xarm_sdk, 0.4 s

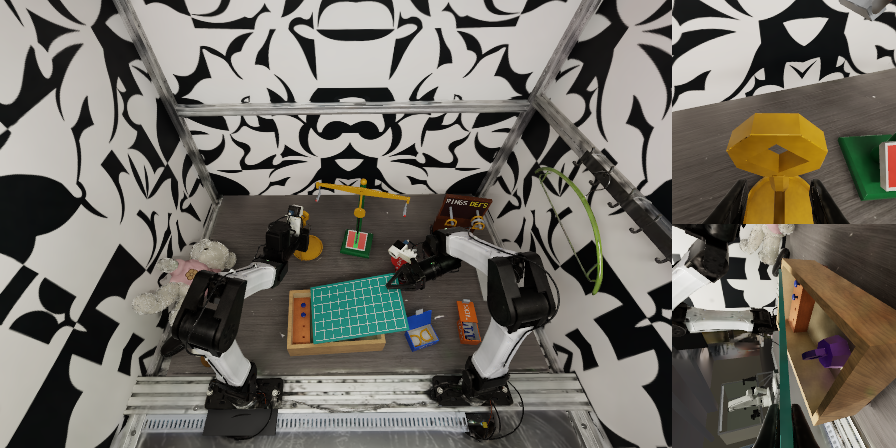R 237 -96 171, -29 92 -27, 13 -24 -96, 5. L 464 168 155, 89 -29 -35, -31 -95 0, 40. Camera -123 63 903, 62 -1 -78, -1 -100 0
right.set_servo_cartesian([237.4, -96.4, 170.8, -105.6, -2.9, 18.6])
right.set_gripper_position(50)
left.set_servo_cartesian([464.1, 168.0, 155.1, 179.6, -69.7, -17.8])
left.set_gripper_position(387)

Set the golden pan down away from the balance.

right.set_servo_cartesian([224.5, -123.5, 231.9, -107.5, -4.5, 11.7])
right.set_gripper_position(0)
left.set_servo_cartesian([475.7, 164.0, 159.0, 179.4, -70.4, -18.0])
left.set_gripper_position(376)
